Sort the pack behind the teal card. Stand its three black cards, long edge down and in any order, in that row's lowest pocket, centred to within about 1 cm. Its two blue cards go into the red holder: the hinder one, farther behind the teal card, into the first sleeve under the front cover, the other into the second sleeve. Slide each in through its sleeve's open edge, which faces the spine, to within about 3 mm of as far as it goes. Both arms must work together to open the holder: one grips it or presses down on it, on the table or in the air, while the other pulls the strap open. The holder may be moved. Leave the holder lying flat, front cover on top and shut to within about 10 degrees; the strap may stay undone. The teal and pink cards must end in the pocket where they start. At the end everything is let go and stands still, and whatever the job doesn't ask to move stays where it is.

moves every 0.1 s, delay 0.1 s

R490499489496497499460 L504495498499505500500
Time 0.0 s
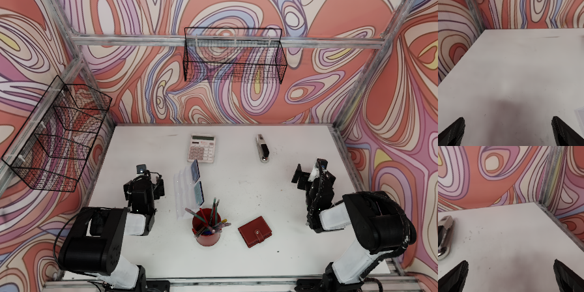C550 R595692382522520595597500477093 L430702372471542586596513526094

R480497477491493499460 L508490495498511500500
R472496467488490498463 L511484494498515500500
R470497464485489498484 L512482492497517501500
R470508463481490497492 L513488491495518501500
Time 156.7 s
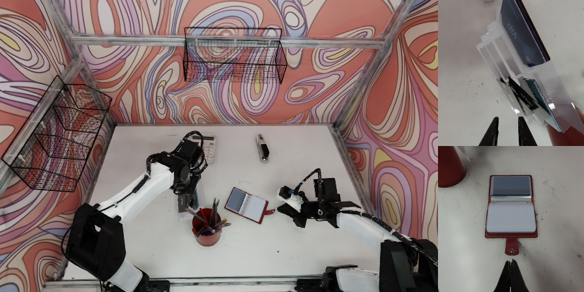C550 R558703342433568531542500591000 L472688356492595530595516474022

L497503507499471517500
L496504505499472518500
L495506505499472518500
L494508504499474518500
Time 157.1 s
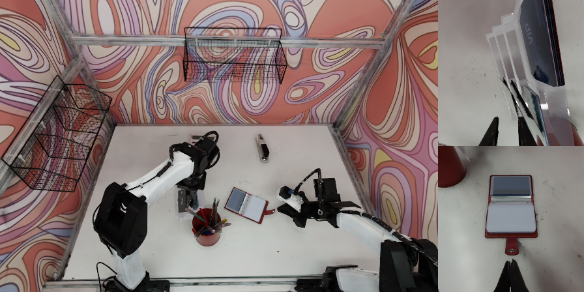C550 R558703342433568531542500591000 L474691358476595522596526494022

L492505502500480515500
L490503501501486513500
L490501501502490511500
L492502504503493510500
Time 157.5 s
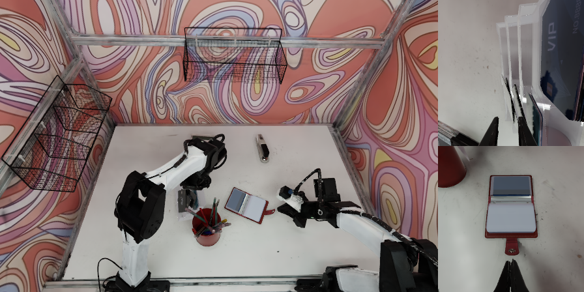C550 R558703342433568531542500591000 L474695359462592510592536514022

L492504505502494510500
L493505506502494510500
L493505507502494509500
L494502506503496508500
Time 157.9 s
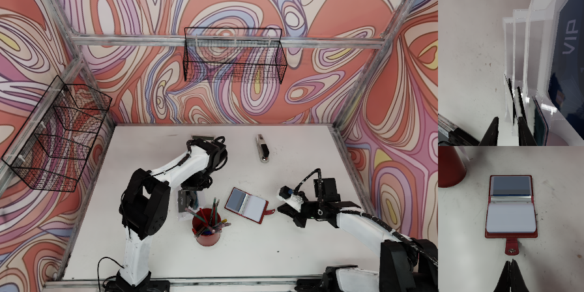C550 R558703342433568531542500591000 L473697358458591506589540520022

L494500505503498508500
L494497505503500507500
L495497505502500507500
L495497505502501507500
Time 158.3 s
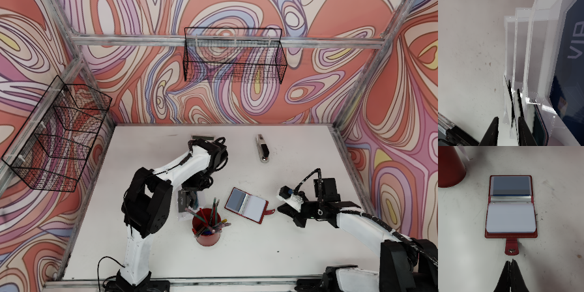C550 R558703342433568531542500591000 L473698358457590505588541522022

L495497505502501507500
L495498505502501506500
L496498504502500504500
L498499502
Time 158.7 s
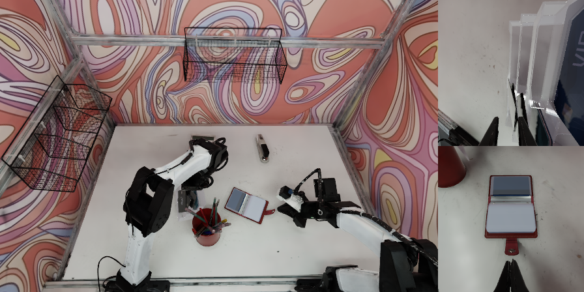C550 R558703342433568531542500591000 L471698360453588506586545523022

hold
hold
hold
hold
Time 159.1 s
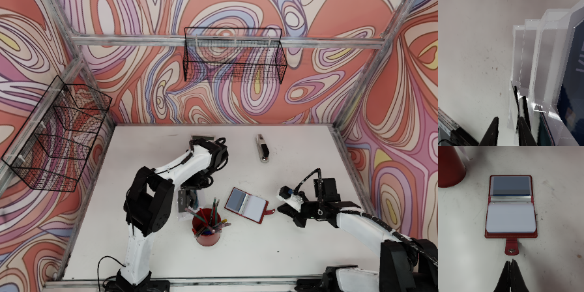C550 R558703342433568531542500591000 L471697360451587507586546524022

L502503499
L502505498
L501507498
L500508499
L499509499
L499509499
L498509499
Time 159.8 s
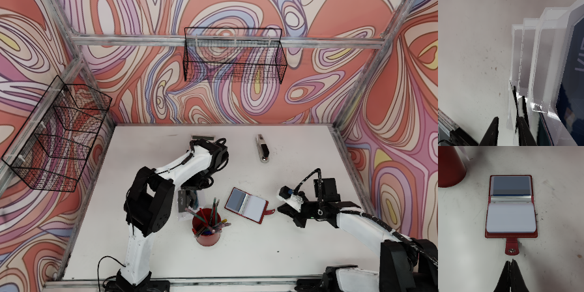C550 R558703342433568531542500591000 L471698360451587507586546524022

L498508499
L498507500
L499507500
L499506500
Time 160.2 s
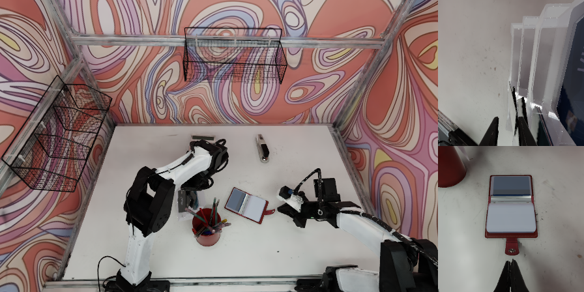C550 R558703342433568531542500591000 L471699360451587507586546524022

L499506499
L498506499
L498506499
L499504499
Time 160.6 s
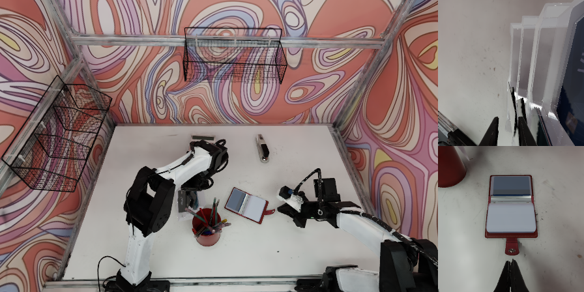C550 R558703342433568531542500591000 L471699360451587507586546524022

L500502500
hold
hold
hold
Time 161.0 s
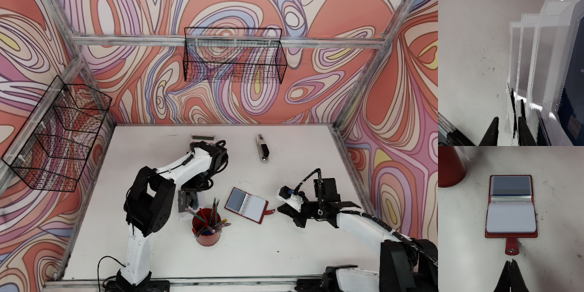C550 R558703342433568531542500591000 L471700360452587507586546524022

L499501500
L498502500
L497503500
L497503500
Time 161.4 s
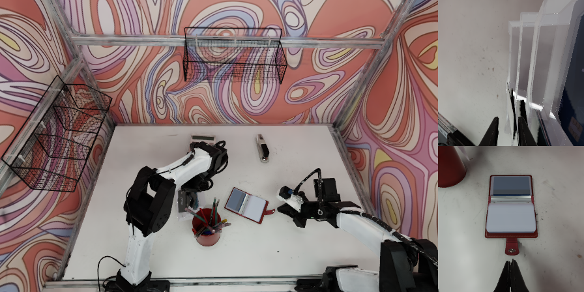C550 R558703342433568531542500591000 L470701359451587507586546523022

L497503501
L498502501
L499501502
L500501502
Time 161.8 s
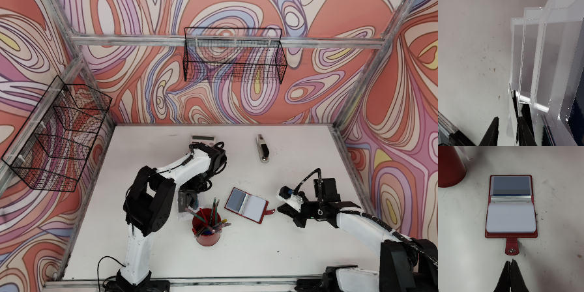C550 R558703342433568531542500591000 L469702359450587506585547522022

L501500502
L501500502
L501499502
L502499502
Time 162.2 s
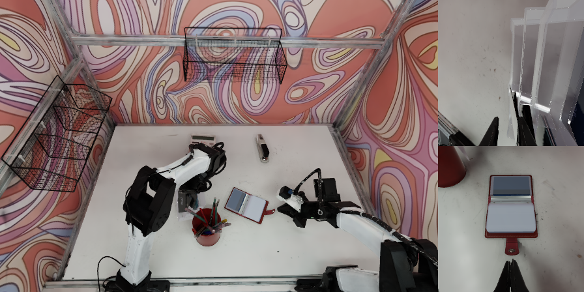C550 R558703342433568531542500591000 L469702359450586507585547522022

L502499501
L502499501
L502499501
L502499501
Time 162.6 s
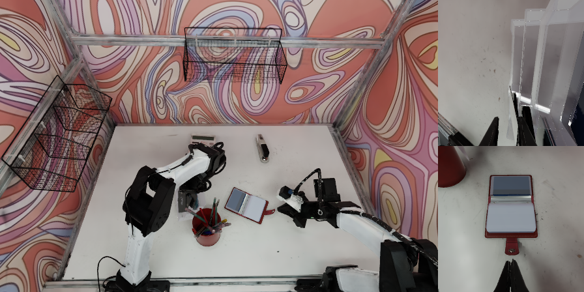C550 R558703342433568531542500591000 L469702359450587507585547522022

L502499500
hold
hold
hold
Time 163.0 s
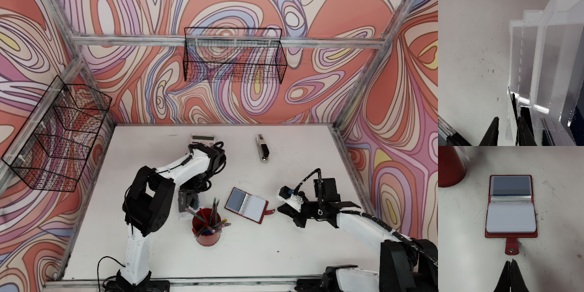C550 R558703342433568531542500591000 L469703360452587507586546523022

hold
hold
hold
hold
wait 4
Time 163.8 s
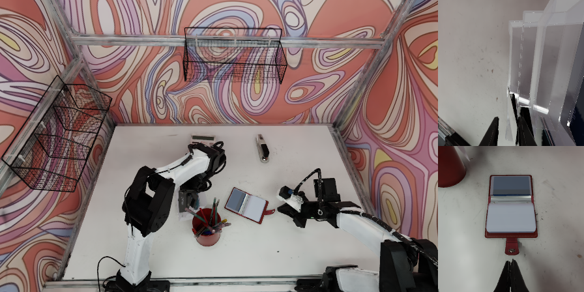C550 R558703342433568531542500591000 L469703360452587507586545523022

hold
hold
L499499500499501501493
L499499500499501501493
L499499500499501501489
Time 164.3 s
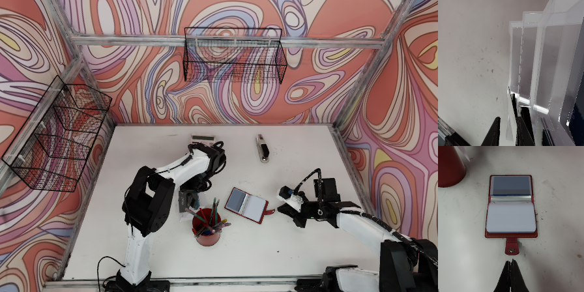C550 R558703342433568531542500591000 L469703360452587507586545523017

L499499500499501501491
L499499500500501501493
hold
hold
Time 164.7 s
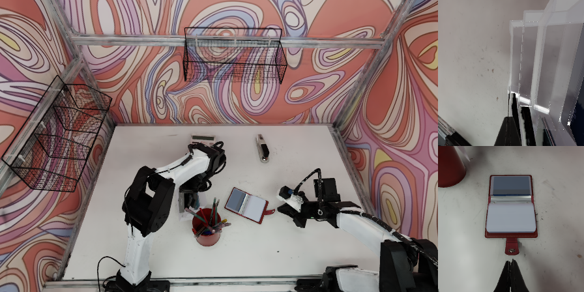C550 R558703342433568531542500591000 L469702360452587507586545523000

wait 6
L502493501
L505486501
L507477502501500498500
L509470501502501496500
L510465498503503491500
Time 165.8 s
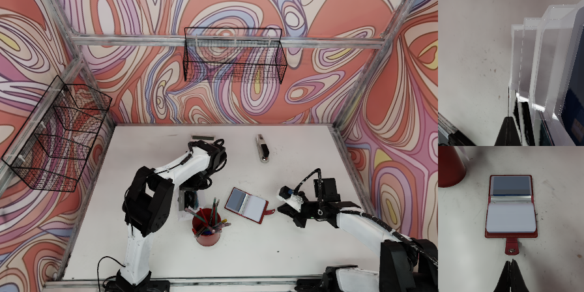C550 R558703342433568531542500591000 L470699360452587508586545523000

L511460495504505486500
L513458495505505482500
L515458496505505480500
L518462497503504480500
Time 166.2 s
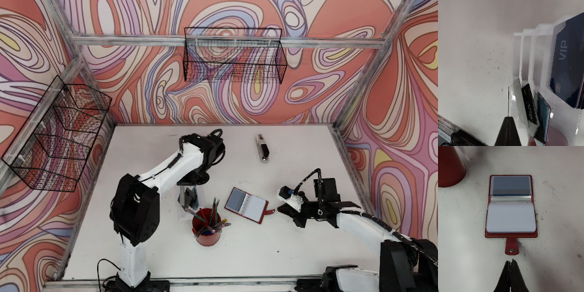C550 R558703342433568531542500591000 L471687360460591515591536522000

L520464499502503480500
L524475501500501483500
L526485501499500487500
L526493501498500490500
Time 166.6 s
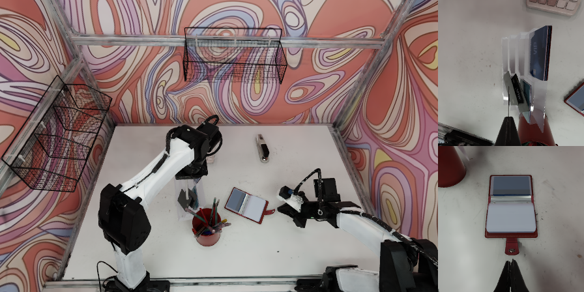C550 R558703342433568531542500591000 L476674359478595521596518520000

L521500501497500493500
L521506501497499495500
L520510502496499496500
L521511504497498496500
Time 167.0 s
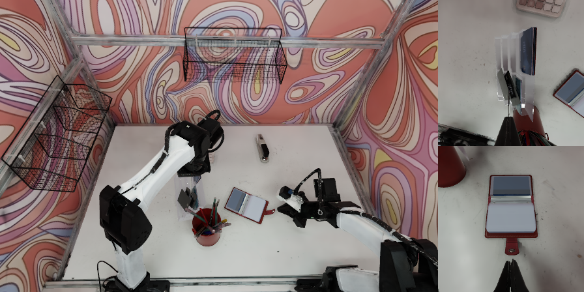C550 R558703342433568531542500591000 L479671359482596521597514519000

L521509505497498496500
L521509505498498496500
L520508504498498496500
L519509503497498497500
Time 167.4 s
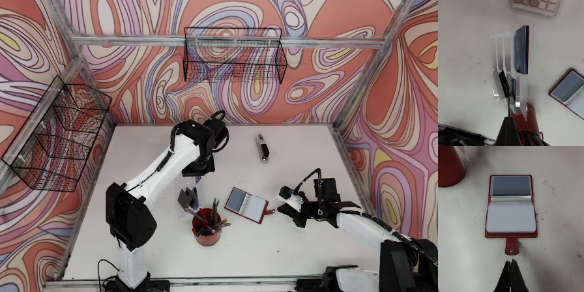C550 R558703342433568531542500591000 L483671359483596521597514519000

L516509503497498497500
L513509503498498497500
L511509502498498497500
L510509503498499497500
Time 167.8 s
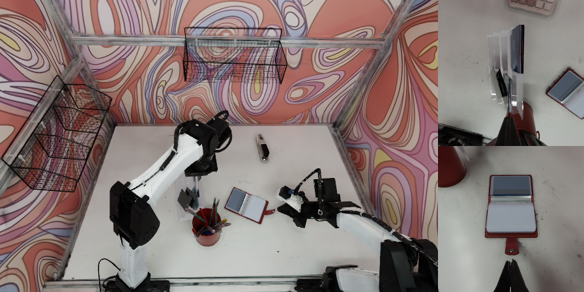C550 R558703342433568531542500591000 L484671359483596520597514519000

L510509503498499497500
L510509503498499497500
L510508503498499497500
L508505503
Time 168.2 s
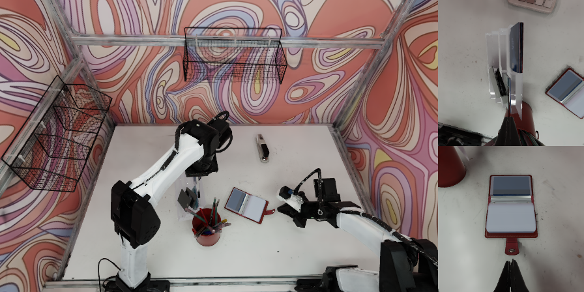C550 R558703342433568531542500591000 L485673359483597518597513519000

L505501502
L503499501
L501499501
hold
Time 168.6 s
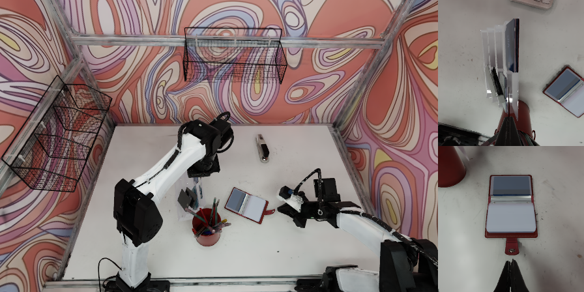C550 R558703342433568531542500591000 L487674359484597517597512520000

hold
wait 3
L500502500500500502500
L501504501499500504500
L502505501499500505500
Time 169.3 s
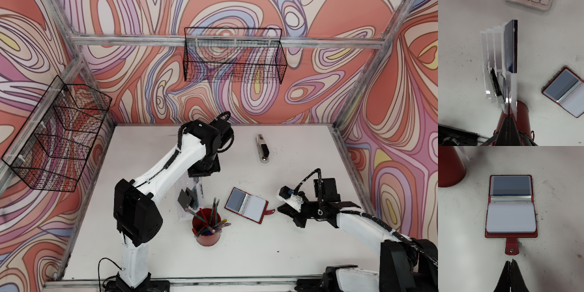C550 R558703342433568531542500591000 L487674360485597517597511520000

L500508502497499506500
L497511500496499506500
L495510499496499506500
L494510498496499505500
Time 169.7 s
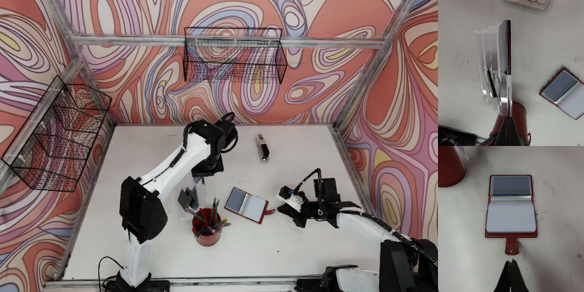C550 R558703342433568531542500591000 L490676361484597516597513520000

L493510499496499504500
L493509499496499504500
L493511499494499503500
L494513498493499503500
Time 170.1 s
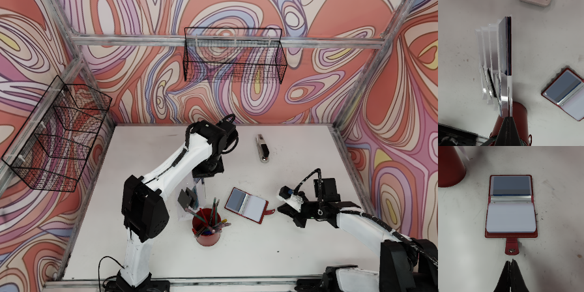C550 R558703342433568531542500591000 L489677361482597514597515520000

L494512498493499502500
L493511499493499501500
L492510499493499500500
L493510499493499500500
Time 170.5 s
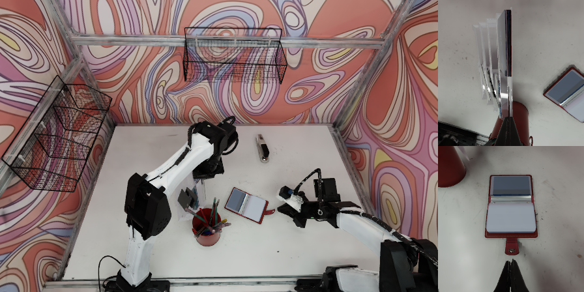C550 R558703342433568531542500591000 L489680361481598510597516520000

L493511499492499500500
L493512499492500501500
L493511499492500501500
L493511498492500500500
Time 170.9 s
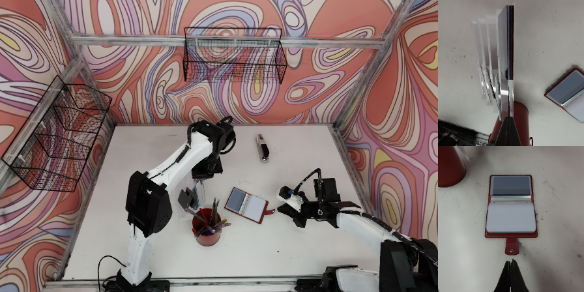C550 R558703342433568531542500591000 L488682361482598506596516521000

L493511498492500500500
L493510498492500500500
L493511498492500500500
L493512499493500500500
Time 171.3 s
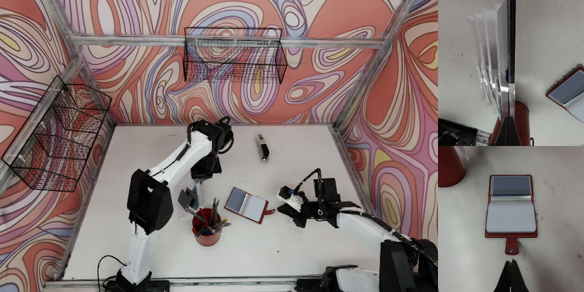C550 R558703342433568531542500591000 L488685361483599501596516521000

L493510499493500500500
L493511499493500501500
L492512499493500501500
L492511499493500501500
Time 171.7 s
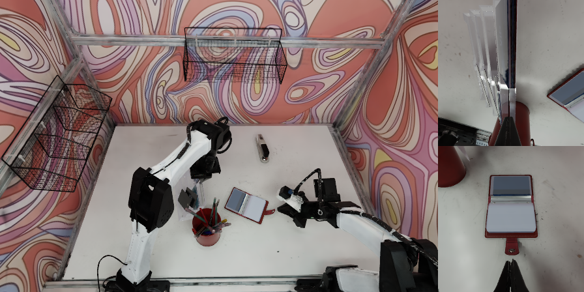C550 R558703342433568531542500591000 L487687362484599497596516521000

L493508499494500500500
L494506498495500501500
L494504498496500501500
L495503498496501501500
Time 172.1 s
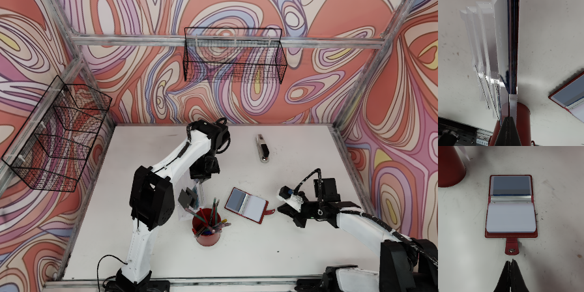C550 R558703342433568531542500591000 L487689362484599495596516521000

L494503498496501501500
L495503498497500501500
L494503498497500501500
L496503498
L497502498
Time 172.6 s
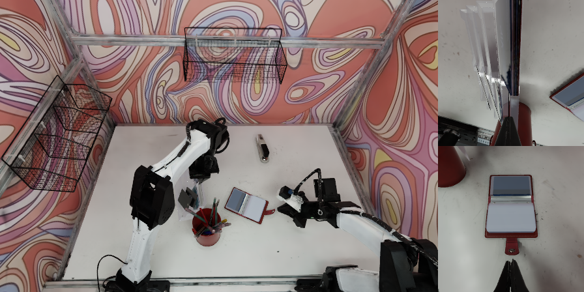C550 R558703342433568531542500591000 L486689362484599493597517520000

L499502498
L499501498
hold
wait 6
L500500499500500501540
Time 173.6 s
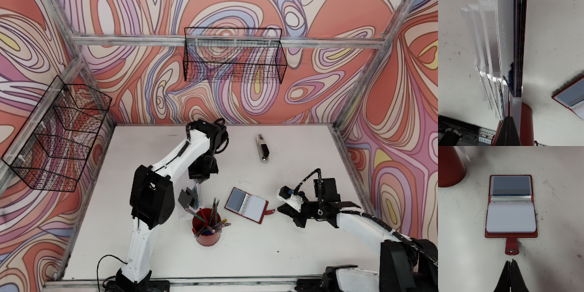C550 R558703342433568531542500591000 L485689362484598492596517520000

L500500499500500501540
L500499500500500500540
L501498501501500500540
L501498501501500500540
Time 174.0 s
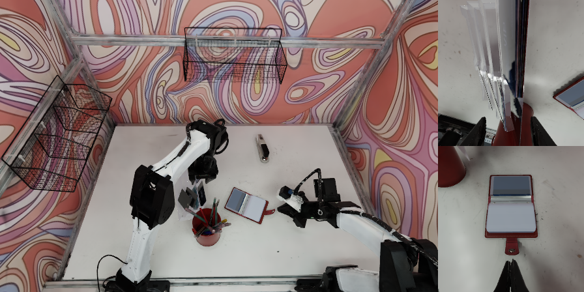C550 R558703342433568531542500591000 L485690361484598491596518520057

L501499501501500500527
L501499501501500500511
hold
hold
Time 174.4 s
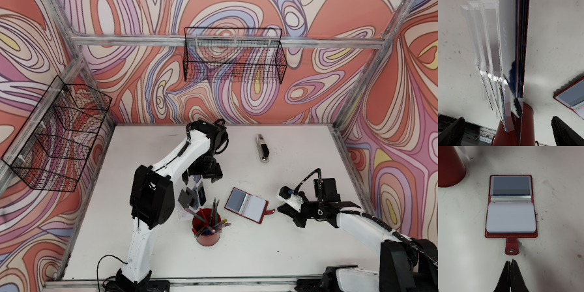C550 R558703342433568531542500591000 L485690361484598491596518520093

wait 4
L495491500502503498500
L489484499504506495500
L486484498507511491500
L484485500511515487500
L487488503514518483500
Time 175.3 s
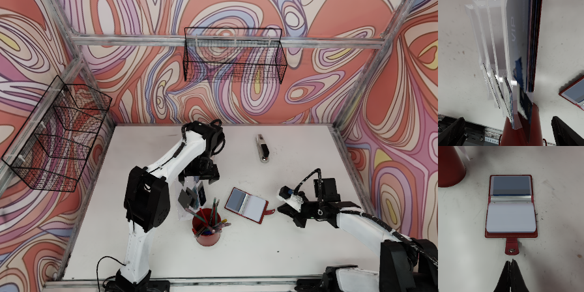C550 R558703342433568531542500591000 L483689360484598492597517516093

L492493507515521481500
L496497510516522480500
L498498512516523480500
L499498512517523480500
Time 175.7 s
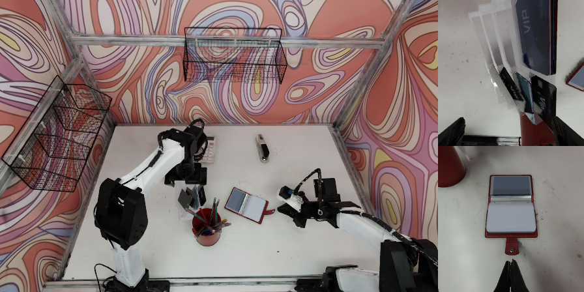C550 R558703342433568531542500591000 L475688357499600503600501500093

L501496512517523480500
L502497511518524479500
L503497511518524479500
L503498510518525479500
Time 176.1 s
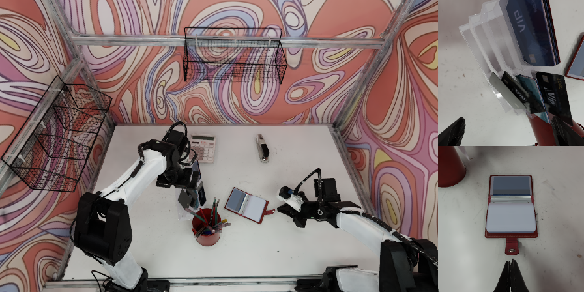C550 R558703342433568531542500591000 L470690356516598512597486482093

L505497510519525479500
L506498509520525479500
L507498508520525479500
L507498508521525479500
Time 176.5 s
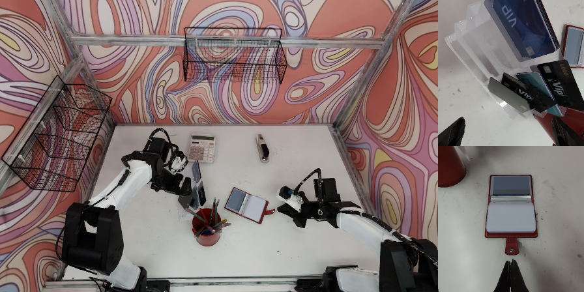C550 R558703342433568531542500591000 L467693355534592516589473463093

L508498508522525479500
L508498507521524480500
L509495507520523481500
L509494508519520483500
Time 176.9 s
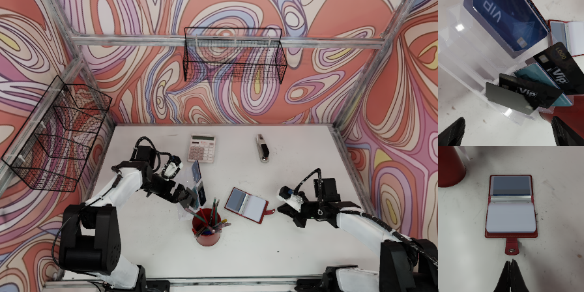C550 R558703342433568531542500591000 L466697355550585518578466447093

L508498506517518484500
L507501503514517485500
L506502502513516485500
L506499503512514487500
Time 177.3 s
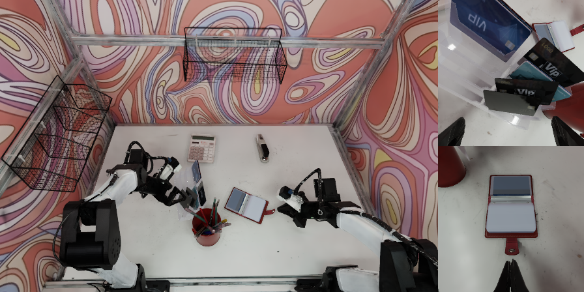C550 R558703342433568531542500591000 L466698355563575518563464431093

L507497502510511489500
L507495502509508492500
L507494502507505493500
L505495502506503494500
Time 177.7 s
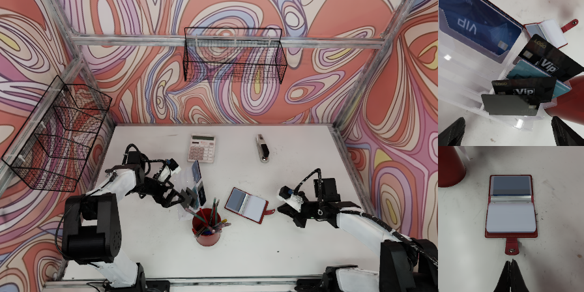C550 R558703342433568531542500591000 L466699355569571517555464425093

L505495503505502494500
L504495503504502495500
L503496503503501496500
L502498501
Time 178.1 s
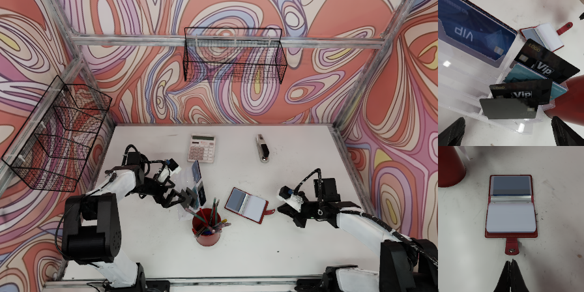C550 R558703342433568531542500591000 L467698356572567518552465422093

L501499501
L500501500
hold
hold
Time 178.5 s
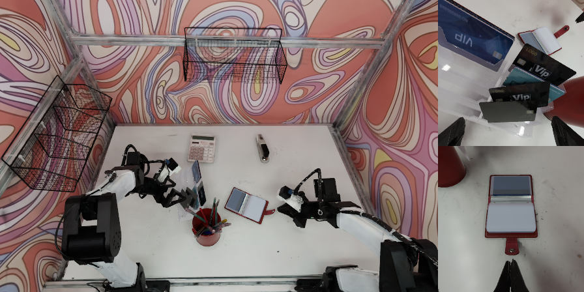C550 R558703342433568531542500591000 L468697356573565519551465421093

L503507499499499499500
L506512500499497498500
L508515500499497498500
L509512502500497497500
L509508504501497498500
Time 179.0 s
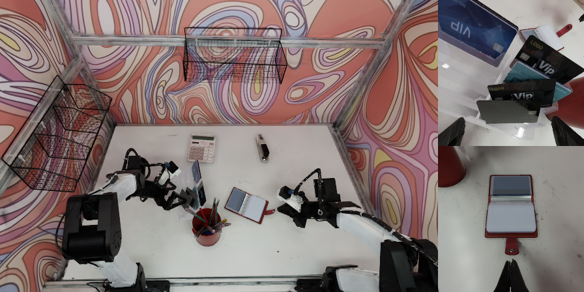C550 R558703342433568531542500591000 L468701355574565520553464423093

L510505505
L510504505
L510504505
L508504503
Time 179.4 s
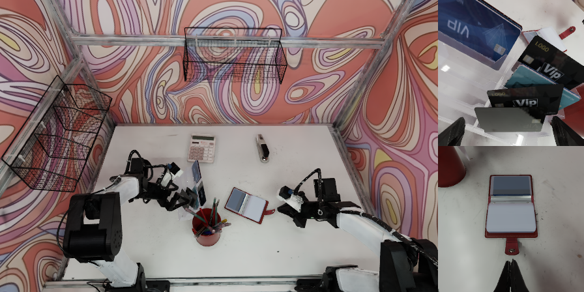C550 R558703342433568531542500591000 L470703356574563522553464423093

L506504502
L505503502
L505503501
L505503500
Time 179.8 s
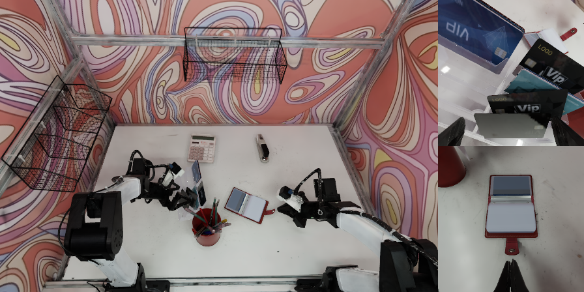C550 R558703342433568531542500591000 L471704357574563522553464424093

L504502499
L503502499
L503502499
L503502499
